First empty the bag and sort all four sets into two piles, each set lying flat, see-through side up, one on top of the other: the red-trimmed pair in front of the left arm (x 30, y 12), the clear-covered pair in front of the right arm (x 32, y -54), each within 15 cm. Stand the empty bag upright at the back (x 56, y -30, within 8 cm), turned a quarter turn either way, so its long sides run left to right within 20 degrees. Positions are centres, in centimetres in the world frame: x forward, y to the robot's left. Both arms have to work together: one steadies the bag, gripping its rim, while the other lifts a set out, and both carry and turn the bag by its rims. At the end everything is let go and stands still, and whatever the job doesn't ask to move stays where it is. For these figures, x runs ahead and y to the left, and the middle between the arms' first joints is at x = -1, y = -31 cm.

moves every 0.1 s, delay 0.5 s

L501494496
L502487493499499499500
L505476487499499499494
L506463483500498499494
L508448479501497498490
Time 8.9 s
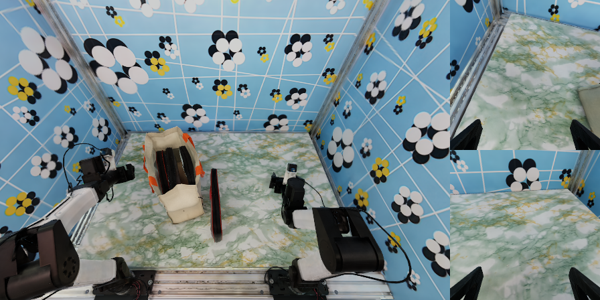C550 R569679362512536593599500487093 L386669361489565575597492521092

L509440476501497498493
L514438469499497497490
L518439462497496496493
L528443458494497495489
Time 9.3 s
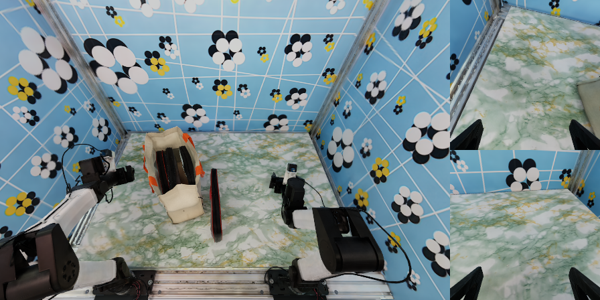C550 R569679362512536593599500487093 L387668358490568573597492521089

L534446455492497495492
L545457456491499495489
L552467456489499496493
L554479460488499497500
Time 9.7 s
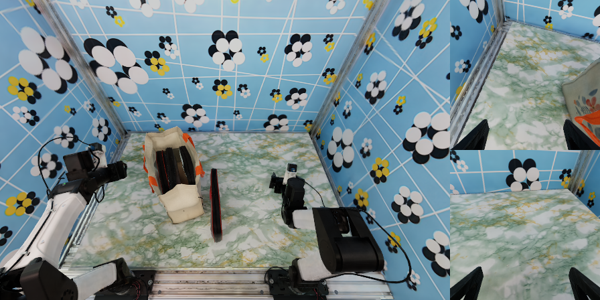C550 R569679362512536593599500487093 L390650351488566575597491523076

L550484464489498498500
L545489469490496499500
L543493473491496500500
L544494476493496501500
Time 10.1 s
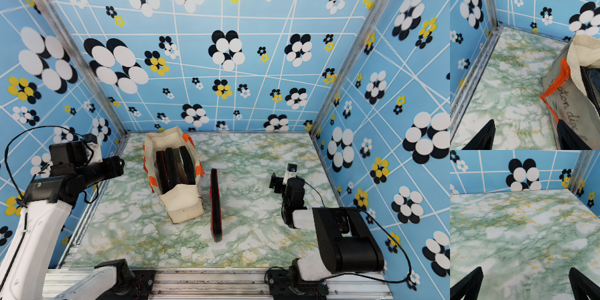C550 R569679362512536593599500487093 L404631342493568573597488520063

L544493477495496502500
L548493478496496502500
L551493479498495502500
L554496479499495503500
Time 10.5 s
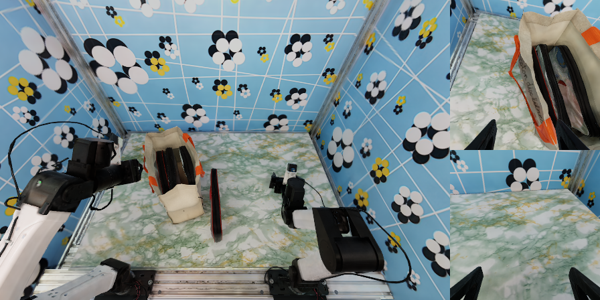C550 R569679362512536593599500487093 L426624333501574567599488512061

L555498480500495504500
L555503482501494504500
L555506484502494505500
L552517488502494506500
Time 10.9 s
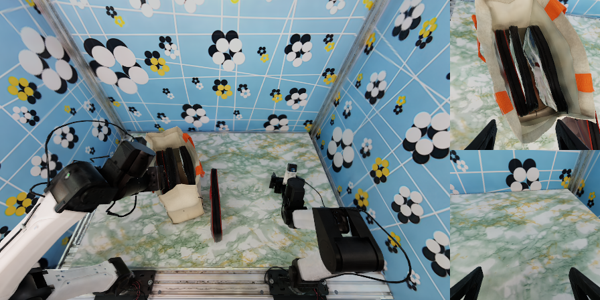C550 R569679362512536593599500487093 L448623325505579562599490504061

L550524493502494507500
L534535504502493506500
L521541513503493505500
L505538519503494503500
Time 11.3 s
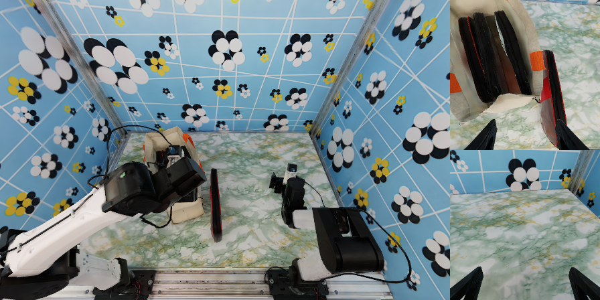C550 R569679362512536593599500487093 L472625318505580559600494500061

L499533522504496501500
L498524521504497500500
L498515518504499499500
L499501513505500498500
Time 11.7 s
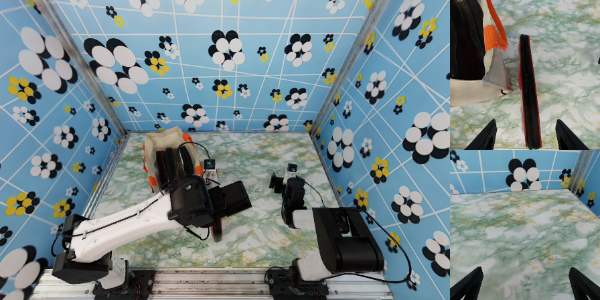C550 R569679362512536593599500487093 L490634314500581558600500500061

L498495509504500499500
L496490506504500499500
L494490505503499500500
L492490504503499501500
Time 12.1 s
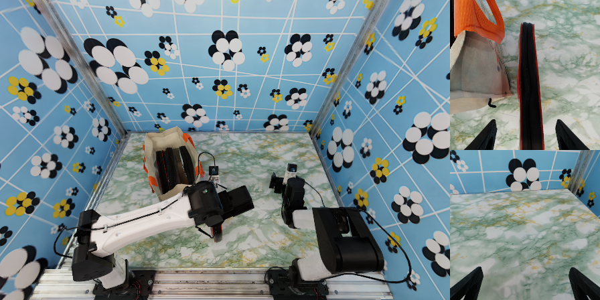C550 R569679362512536593599500487093 L491648318494582557600504505061

L491490504503499501500
L492491503
L493492502
L495497501
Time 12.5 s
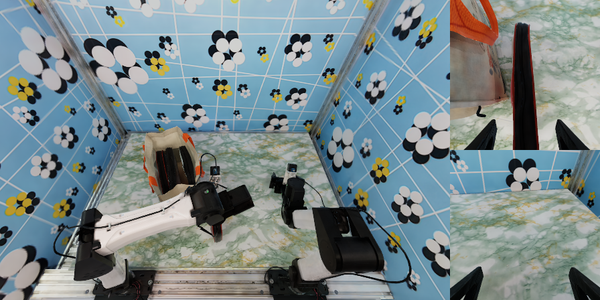C550 R569679362512536593599500487093 L493651321496581559600502504061

L497500500
hold
hold
hold
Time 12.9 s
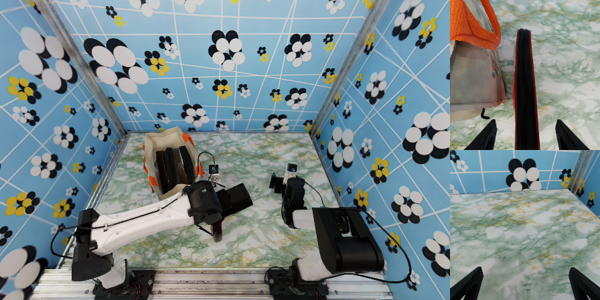C550 R569679362512536593599500487093 L492649321496580560600501505061

hold
hold
hold
hold
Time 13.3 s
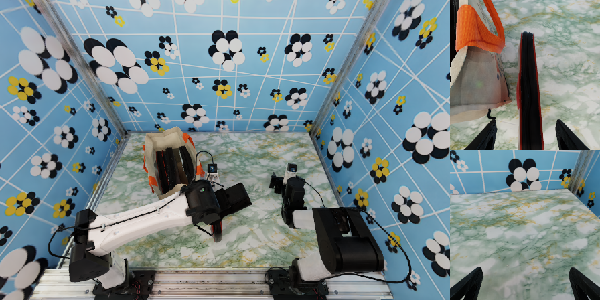C550 R569679362512536593599500487093 L490648322495579561600502505061

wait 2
L503508502500499500500
L505515505500497500500
L506525509500496500500
L505535512499496500500
L504542514499497501500
L504543514
L507539513
L508535512
L509530511
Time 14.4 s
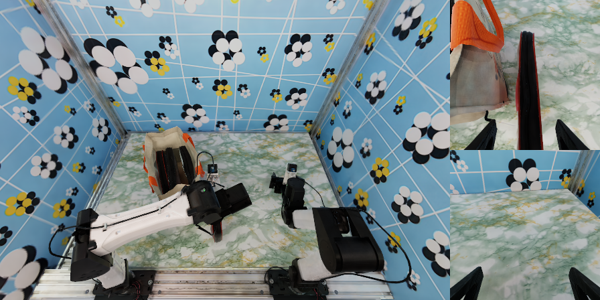C550 R569679362512536593599500487093 L491651323494579561600502506061

L508526509
L507519506500501498485
L506515503500501499485
L505512502499501499492
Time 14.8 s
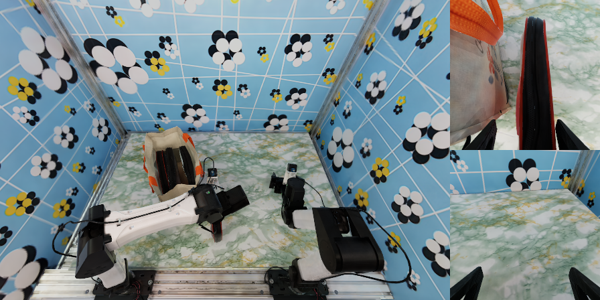C550 R569679362512536593599500487093 L489662326491579560599504509061

L504510501
L503510500
L502510500
L502509500498500501460
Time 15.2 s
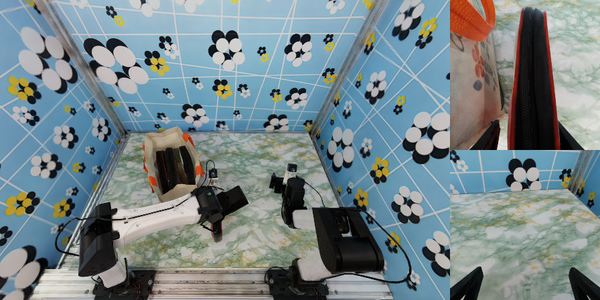C550 R569679362512536593599500487093 L490666328492579561600503509054

L501509499498500501460
L500509499498501502471
L499509499498500503474
L499509498498500503475
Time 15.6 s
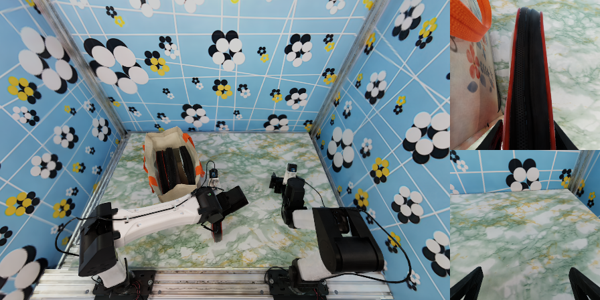C550 R569679362512536593599500487093 L491667329494578562600501509047

L499508498498500502475
L498508498498500502490
L498508498498500502490
L498508498498500502490
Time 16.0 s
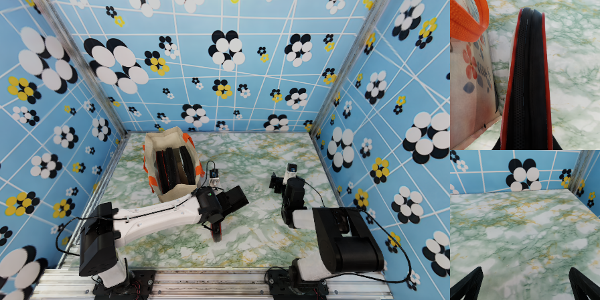C550 R569679362512536593599500487093 L491667329495578562600500509026

L498508498498500502490
L498508498498500502490
L498508498498500502490
L498508498
L498508498498500502490
L498508498
R496497500499499500500 L498500498498500502490
R492494501498498501500 L499492497498501502490
R486488502498497501493 L502487491497506503490
R481481505498497502493 L506482486496511502490
R474475506497495503489 L506478478494518502490
R472474505495496503493 L505475472493522502490
R468473503492495504489 L500470464492528501490
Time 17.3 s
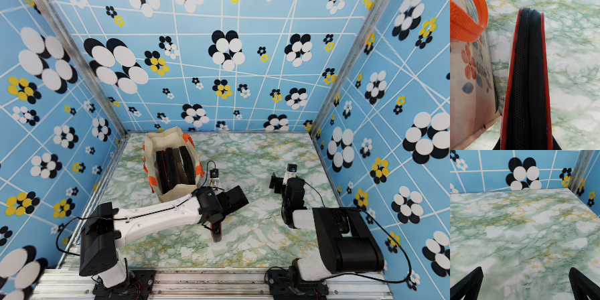C550 R569680362512536592599500487093 L491667329495578562600500509025

R465474501489495504492 L496466460491531500490
R463474498487495504488 L489464461491533499490
R462474495485495504492 L487463465493534499490
R461473493484494504489 L483463469495534498490
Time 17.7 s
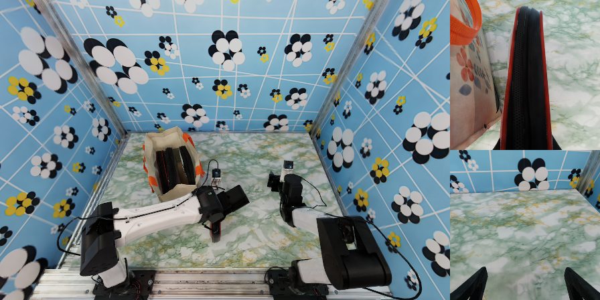C550 R564676362508539592600501491083 L492667329495579561600503504025

R461472491483494503492 L481463471496534497490
R459470489483494503495 L476464474497534497490
R456470487482494503500 L472465476497534497490
R455472487481493503500 L466468476498535499474
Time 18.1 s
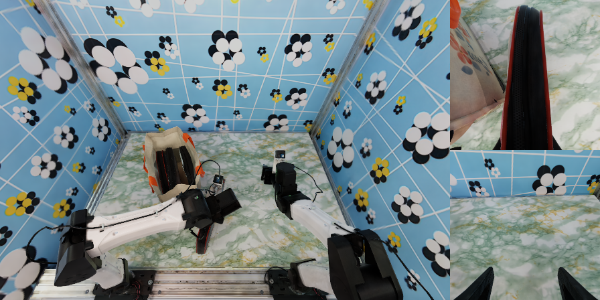C550 R553665364499544590600504499069 L490664319505586550597508476025

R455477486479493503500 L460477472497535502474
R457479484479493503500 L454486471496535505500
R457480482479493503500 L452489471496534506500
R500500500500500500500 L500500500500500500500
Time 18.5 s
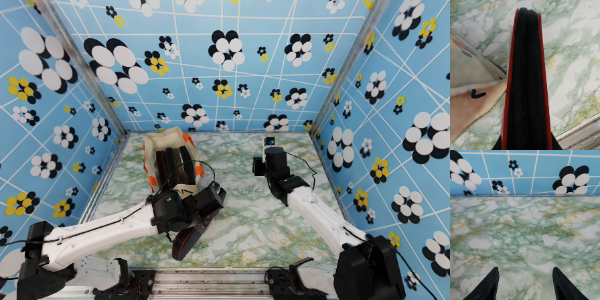C550 R539652364489553584599508508058 L482659309517591537584507446026

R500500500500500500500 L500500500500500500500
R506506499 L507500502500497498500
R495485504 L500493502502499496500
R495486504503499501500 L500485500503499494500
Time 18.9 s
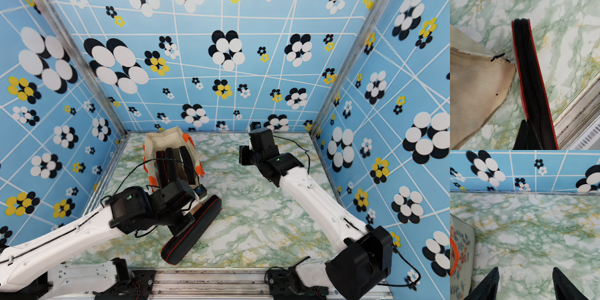C550 R521637363478564574598515516058 L468651304526593527561506421000

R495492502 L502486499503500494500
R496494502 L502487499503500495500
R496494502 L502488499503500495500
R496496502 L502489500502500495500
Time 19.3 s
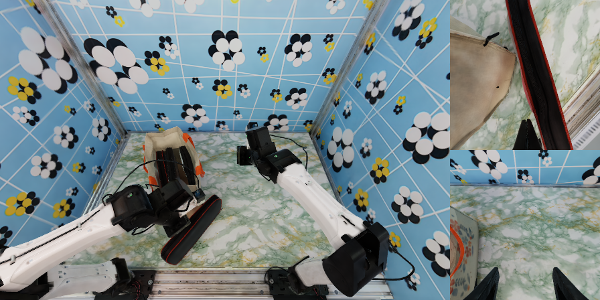C550 R521638362478567571598515516058 L466654303521595522558506419000

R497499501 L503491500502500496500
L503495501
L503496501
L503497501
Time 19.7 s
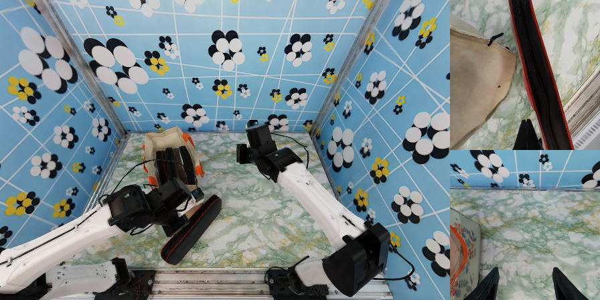C550 R520636363477566572597516516058 L465653303522595523558506419000

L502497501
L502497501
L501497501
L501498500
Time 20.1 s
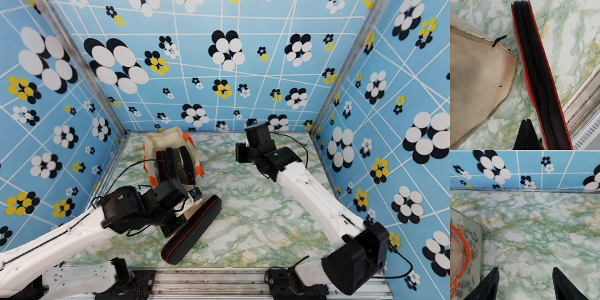C550 R519635363477565572597516517058 L465652303525594525558506419000

hold
hold
hold
L501494499500497497523
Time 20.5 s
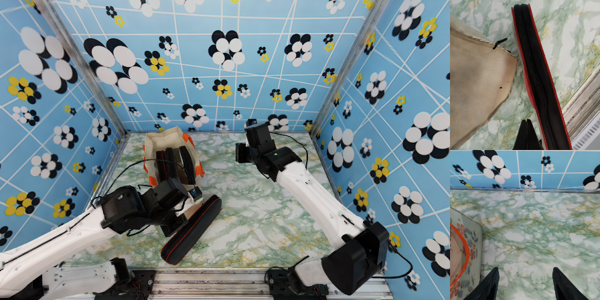C550 R519635363477565572597516517058 L466651304525593526559506419000

L502487497501494495523
L504483493503489492540
L505484489505486490538
L505491488505482490526
L504498491505480489508
L505514497504480491500
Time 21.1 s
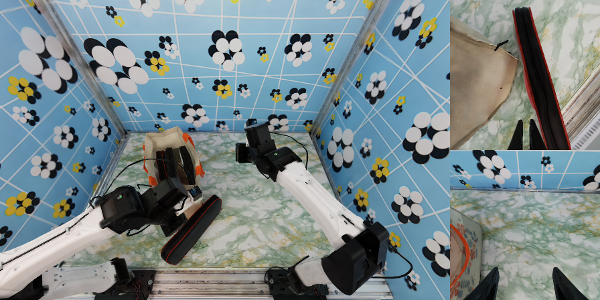C550 R519635363477565572597516517058 L466650304527593526560506420014

L506526502504481492500
L507534510503485495500
L508536514502490497500
L509533516502494498500
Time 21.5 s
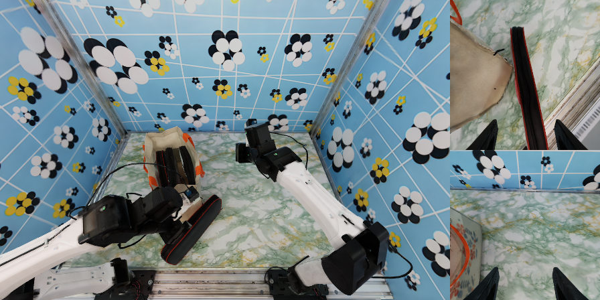C550 R519635363477565572597516517058 L469643299535587534567501426059

L509531515503496499500
L508528513502497500500
L507526511
L503518509502499501486
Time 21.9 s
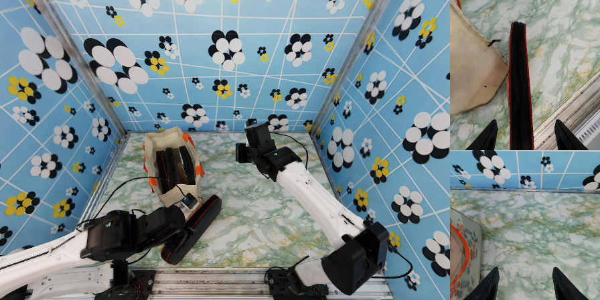C550 R519635363477565572597516517058 L470649296536584540576498435059

L501513506502499502486
L499510505501499502492
L498510504501500503500
L497511503501500503500
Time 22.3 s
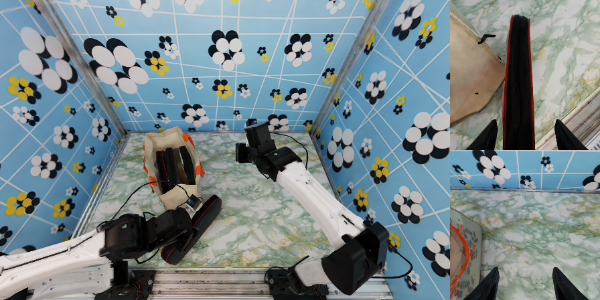C550 R519635363477565572597516517058 L473659299537583542578497438059

L497511503501500504500
L496510502500500504460
L497506502500500503460
L498504501500500502472
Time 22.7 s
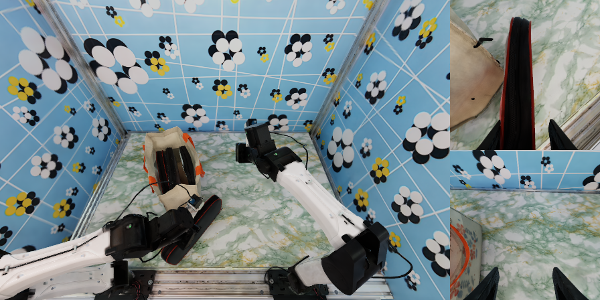C550 R519635363477565572597516517058 L474660301538582543579496439046

L498504501500500502474
L498504501500500502475
L498503500500500502475
L498503500
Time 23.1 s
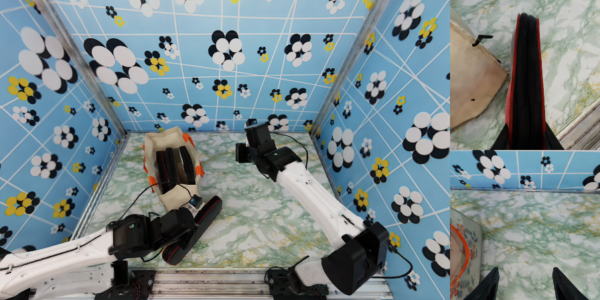C550 R519635363477565572597516517058 L474662301537582543579497439028

L498503500
L498503500
L498503500
L498503500
L498503500
L498503500
L498502500
L498502500
L497503500500500501526
L496503499500500501526
L495502499499500502522
L497496498498500502500
L499498498498500502500
L501501497497500503500
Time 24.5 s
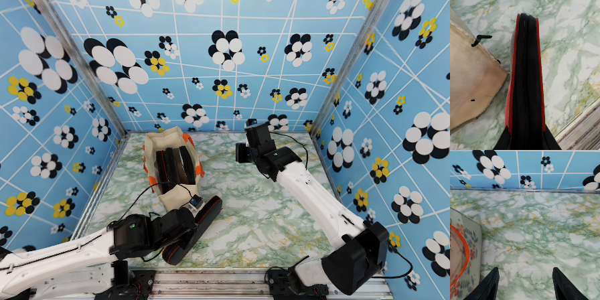C550 R519635363477565572597516517058 L474662301536583543579498438026

L503501498
L503501498
L503497498500500497487
L503495498500499496487
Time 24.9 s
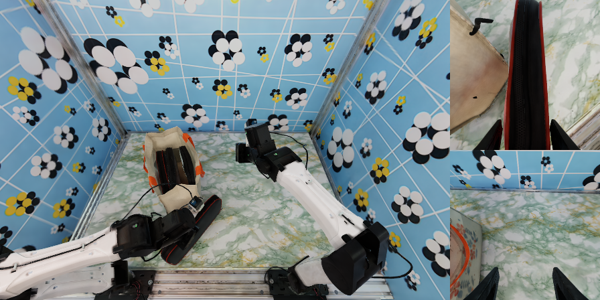C550 R519635363477565572597516517058 L472665301532585542579501438049

L504493499500499496493
L505492499500499496500
L504492499500499496500
L504492499500499496500
